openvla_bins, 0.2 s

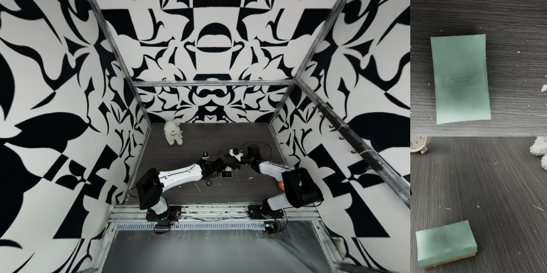R 137 156 839, -95 7 30, 14 -77 62, 63. L 17 229 821, 1 23 97, 99 -12 2, 71. Camera 893, 1 -62 -78

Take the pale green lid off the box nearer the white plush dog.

126 122 126 124 106 135 176 129 128 128 126 126 127 203
